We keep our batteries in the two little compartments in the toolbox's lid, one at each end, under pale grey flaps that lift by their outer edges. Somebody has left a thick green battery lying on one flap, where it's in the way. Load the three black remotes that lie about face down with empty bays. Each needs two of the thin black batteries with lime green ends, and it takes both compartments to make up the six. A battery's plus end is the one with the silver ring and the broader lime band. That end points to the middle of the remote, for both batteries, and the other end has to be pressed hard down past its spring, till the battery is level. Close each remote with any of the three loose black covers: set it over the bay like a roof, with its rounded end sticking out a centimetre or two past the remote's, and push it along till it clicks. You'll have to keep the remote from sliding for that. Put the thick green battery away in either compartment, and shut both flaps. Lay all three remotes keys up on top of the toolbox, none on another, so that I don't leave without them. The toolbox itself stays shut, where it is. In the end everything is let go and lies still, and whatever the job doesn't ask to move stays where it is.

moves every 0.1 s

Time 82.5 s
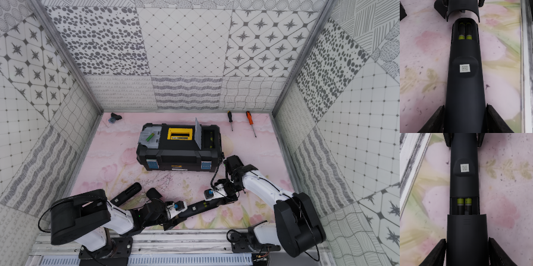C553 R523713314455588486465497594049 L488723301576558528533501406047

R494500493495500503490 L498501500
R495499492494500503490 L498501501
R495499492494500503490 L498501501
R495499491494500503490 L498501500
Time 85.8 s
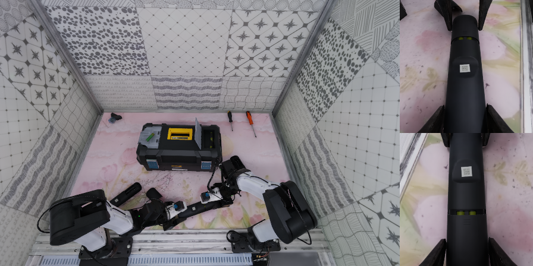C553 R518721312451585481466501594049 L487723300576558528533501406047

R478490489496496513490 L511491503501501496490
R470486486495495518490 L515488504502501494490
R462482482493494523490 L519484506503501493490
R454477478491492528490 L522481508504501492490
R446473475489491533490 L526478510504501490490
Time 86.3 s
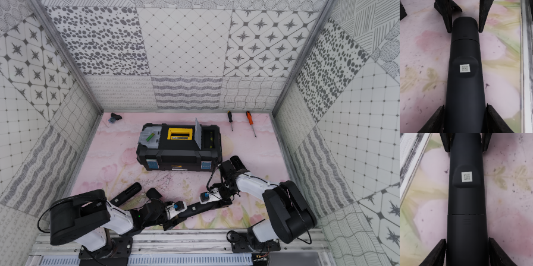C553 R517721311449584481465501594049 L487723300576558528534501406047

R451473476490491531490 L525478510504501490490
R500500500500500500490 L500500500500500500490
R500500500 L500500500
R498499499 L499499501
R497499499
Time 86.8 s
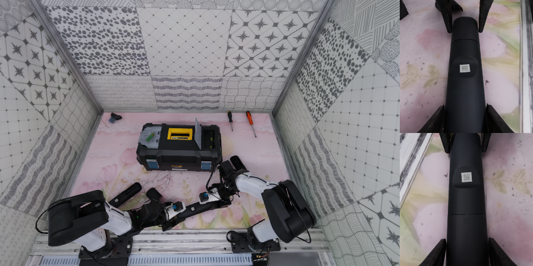C553 R516721311448583480465501594049 L486723300576558528534501406047

R497499499500499502517
R497499499500499502517
R497499499500499502514
R497499500
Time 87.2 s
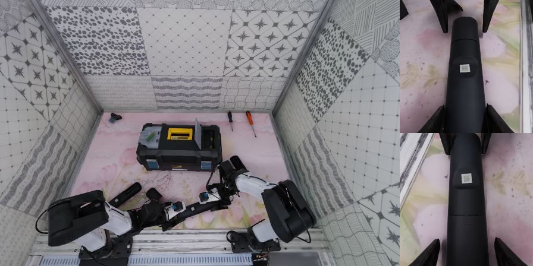C553 R515721311447583480465501594064 L486723300576558528534501406047

R498499500
hold
R507488502
R516476505
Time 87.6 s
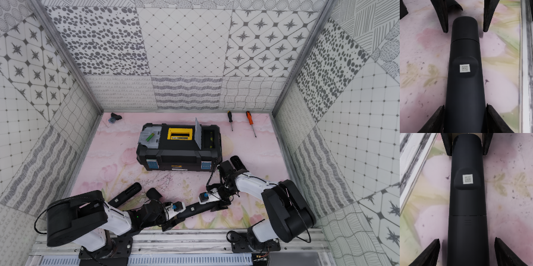C553 R516720311447582479464501593064 L486723300576559528534501406047

R521469507500506501500 L502491498
R521465509500513503500 L502482497
R522464504498518504500 L503474499
R524462502495522505500 L506468502502500497490
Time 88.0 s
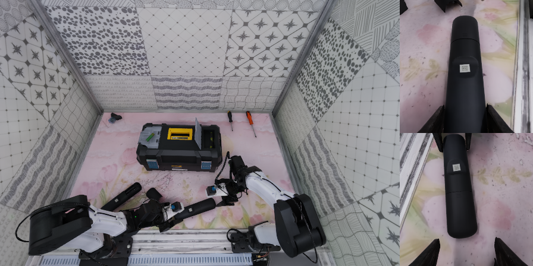C553 R523710315442581488477498597064 L483721298573562527534500406047

R527458503494524506509 L510462506499497490490
R527454503494525506509 L512457509497493484490
R528450503494525506505 L512452511494490478490
R528449500493525507500 L513448511492488474490
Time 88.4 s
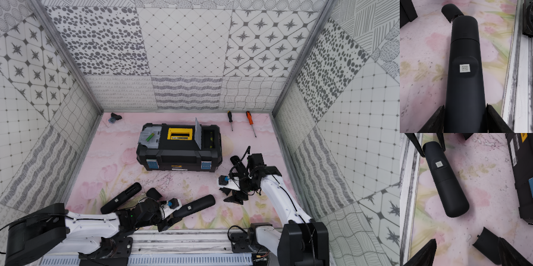C553 R532697319436577504505499600073 L483713299576558528540492409047

R528449499492525507500 L510447513491487472490
R527449498492524508500 L509447513490487471490
R523449498492524509500 L508445514491487470490
R520450498492524510500 L509442515491487468490
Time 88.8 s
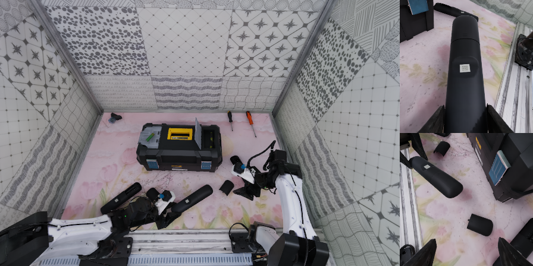C553 R543682322434573519532504595073 L482705301581548533550473417047

R511453500491523511500 L508439516492487467490
R505455502491523512500 L508438517493486466490
R495459505490522514500 L507437515493487466490
R489461508490523516500 L506436515493487466490
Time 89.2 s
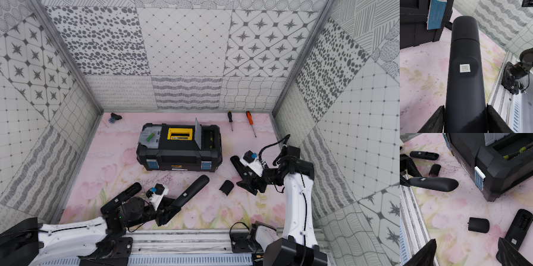C553 R544669324432567529550515585073 L482697303585535539552452429047

R480466513489522517500 L504435516494486465490
R472468518489522518500 L502435516494486465490
R466473522490521519500 L500438516494486466490
R465476526491521519500 L499439515495487467490
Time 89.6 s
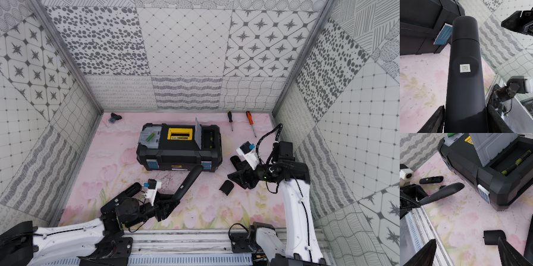C553 R534662326426560532559533574073 L482688307585523548549434444047

R472483525493519516500 L500443512498489471490
R473484528493519516500 L498444511498490471490
R472484531494520516500 L497443510497489469490
R478484527496518513500 L497446509499491472490
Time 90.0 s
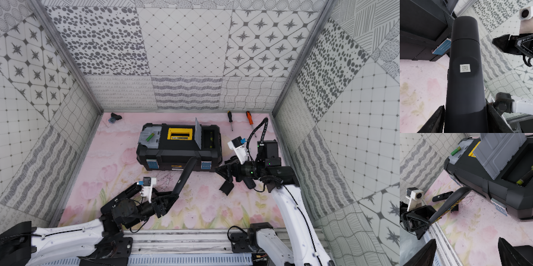C553 R522661330421552533559551562073 L481682309583513555543422455047

R477480528497520515500 L496445510498490470490
R475476531498522517500 L495443512496489468490
R469474530498522520500 L496440514495489465490
R470470531498524522500 L497439516494489464490
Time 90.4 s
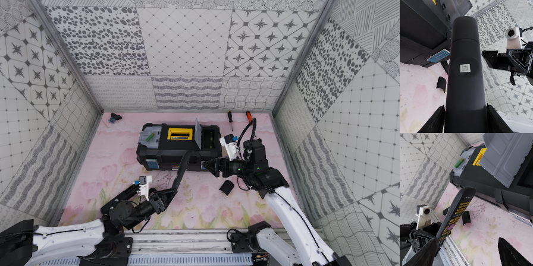C553 R511659333418544537558566549073 L481677312579505562532412466047

R473466533498525524500 L499435520494489463490
R473464534498526525500 L501429521495489461490
R475464533498526526500 L503424524496489459490
R477463531498525525500 L502426524496490459490
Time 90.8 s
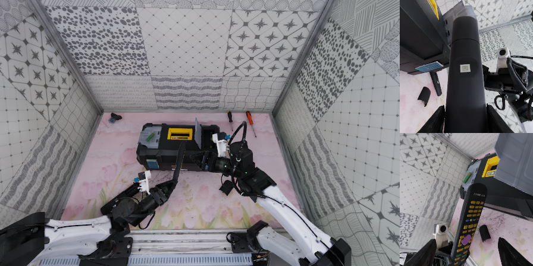C553 R498655337418533546551580533073 L482669319571496571515403479047

R489466527501522521500 L499436518499492466490
R493466525502521519500 L498441516500493468490
R495468523503519518500 L498445514501494471490
R493471519502517517500 L499448514501495473490
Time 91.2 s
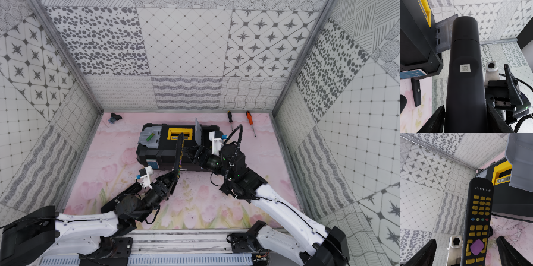C553 R492651340420525555543587523073 L484662323564488576498401486047

R495473518502516515500 L499449512502496474490
R501475516504513512500 L497454508503497478490
R503475515504512511500 L496458508503497480490
R503474514505512511500 L496459507504497481490
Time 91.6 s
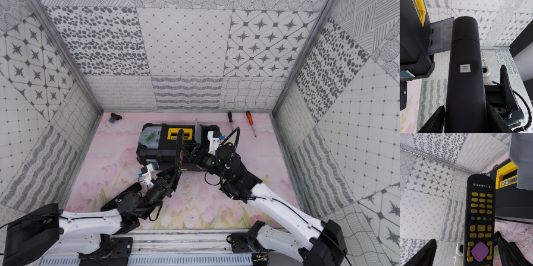C553 R490650342422521559538591517073 L485658326561484577488401490047

R501475512504511511500 L497459508504496481490
R500475512504510511500 L498459508504496482490
R501475512504511510500 L497459508504497481490
R502475512505510510500 L497460506505497482490
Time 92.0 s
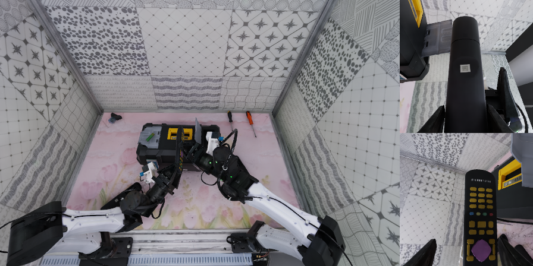C553 R488650342424519562534593514073 L485656328559482579482402491047

R504474510506509509500 L496464504505498485490
R506474511506508508500 L495466502506498486490
R507475509506507507500 L495466501506498487490
R506477509506506506500 L495466501507498487490
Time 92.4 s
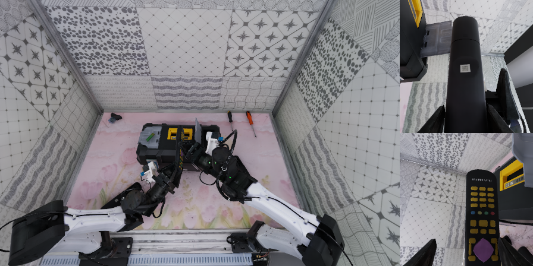C553 R487649343425517564532594513073 L486655329557481580480402492047

R506477508506506505500 L495466501507499488490
R505479507506505505500 L495469500506499489490
R504482505504504504500 L495477499505499491490
R503486503503502503500 L496484499504500494490
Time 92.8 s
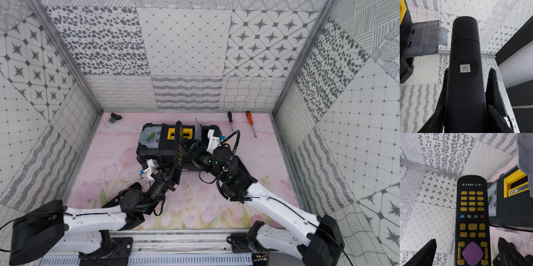C553 R488645345427512567530594515073 L485649329555474579472405488047

R502491501 L497490499503500496490
R501496500 L499495499
L500498499
hold
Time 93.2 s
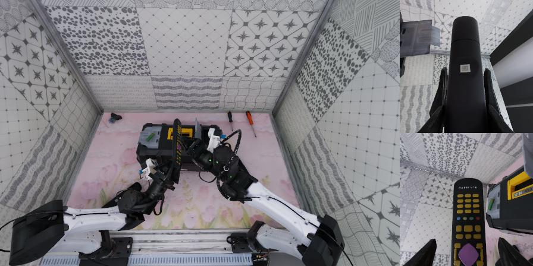C553 R488643345427510568529594516073 L484647329553470579469406486047

L502502500
L502502500
L502502500
L502502500
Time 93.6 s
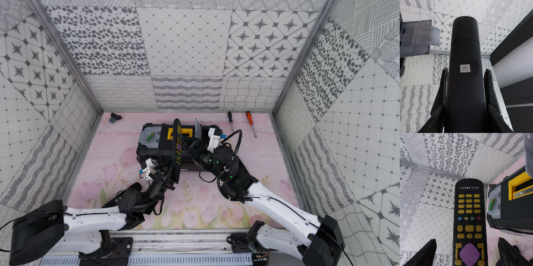C553 R489643345427510568528594517073 L484646329553470579469406486047

R499502499 L502502500
R500503499 L502501500
R500502500 L501501500
L501502500
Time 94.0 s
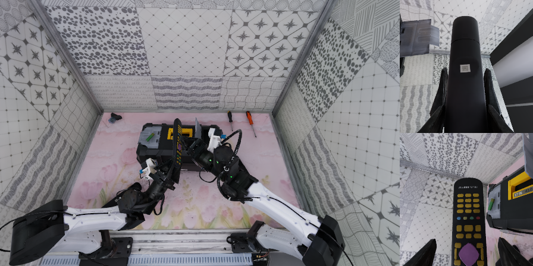C553 R489643345427510568529594516073 L484646329554470579469406486047

L501502500
L501502500
L500502500
hold
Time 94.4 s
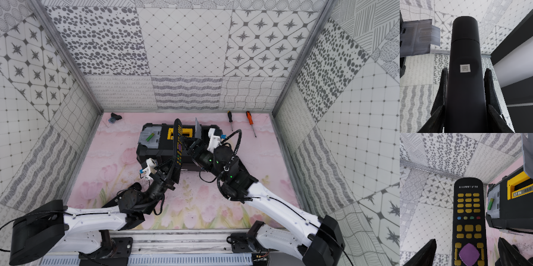C553 R489643345427511568529594516073 L484647329554471579470406486047

hold
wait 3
R496502507500501500500
R492503513
R490504517500502499500
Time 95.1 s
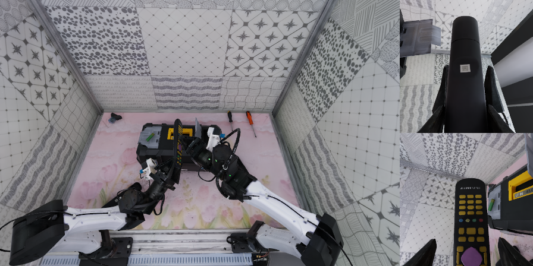C553 R487643347428511568529594516073 L485647329554471579470406486047

R492505516
R493503513
R494500511
R494499511
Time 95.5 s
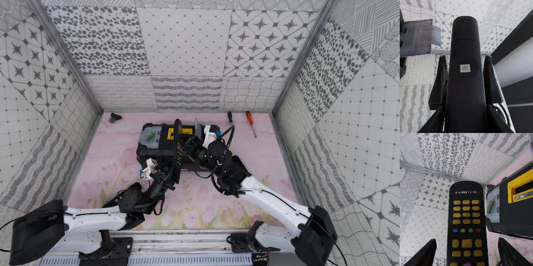C553 R485645350428513568530594515073 L485647329554471579470406486047

R494500511
R494500511
R494501511
R495501508
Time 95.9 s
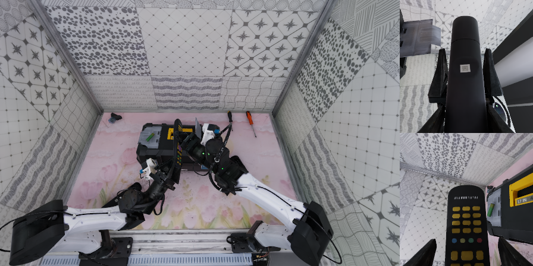C553 R483645352428512569530594514073 L485647329554471579470406486047

R497501506
R498500504
R499499503
R499500503
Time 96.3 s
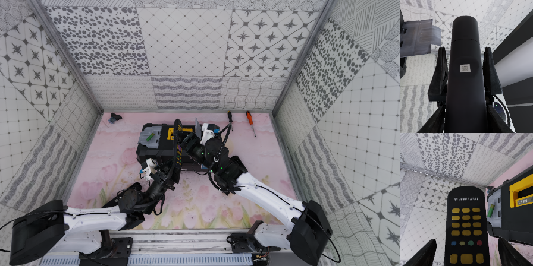C553 R483645353429512569530594515073 L485647329554471579470406486047

R499500503
R499501503
R499501503
hold
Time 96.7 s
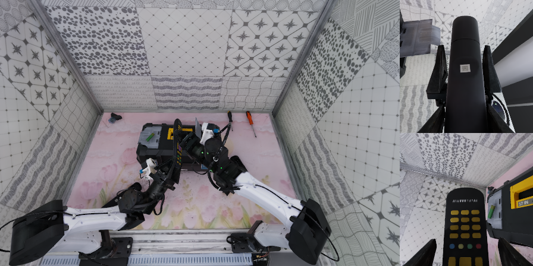C553 R483645354429512569530594515073 L484647329554471579470406486047

R500500500501501499460
R500499500500501499460
R500500499500501500475
R500501500500501500480
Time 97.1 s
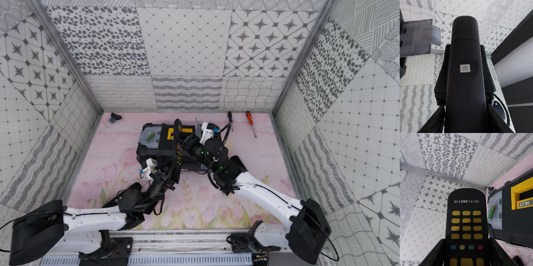C553 R483645354429511569530594516050 L484647329554471579470406486047

R500501500500501500480
R501501500500501500480
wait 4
L500500500500500500524
L500500500500500500524
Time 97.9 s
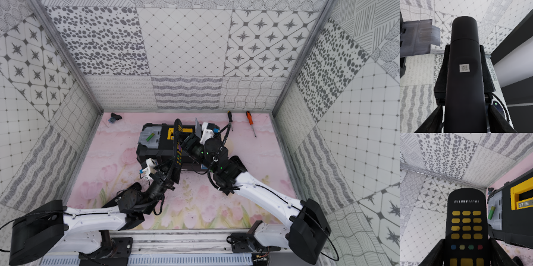C553 R483645354430511570530594516050 L484646329554470579469406486060

L501501500500500500518
R499501498 L502503500
R498501498 L502505501
R498501498 L502505501
R498501498 L495510489
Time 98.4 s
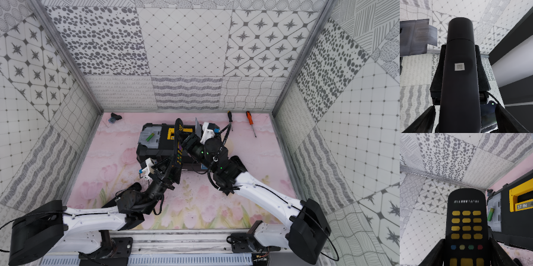C553 R483645355431511571531594515050 L484646329554469579468406485069

R498501498 L487514476
R499501498 L484513475
R506498500499499494490 L482504481501500505500
R513495502499500489490 L481501491502499510500
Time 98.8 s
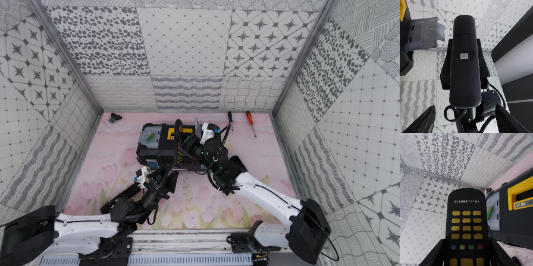C553 R483647354430514570533593514050 L479649321556471577471405485069

R509494506499501482490 L480505496503501519500
R503487511501501479490 L484513499503504526500
R492490515501502476490 L488523506502506533500
R485504521500503473490 L492530507501508537500
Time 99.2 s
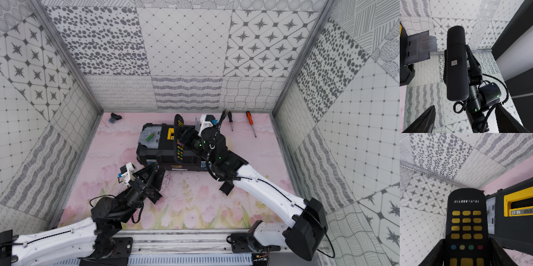C553 R482641358433524571548586516050 L469646322559475576486403479069

R483520522497504470490 L495531510500510538500
R484524521496505469490 L495525511500512536500
R491523520496506469490 L493520512500513535460
R496520519497507470490 L492518511500514533460
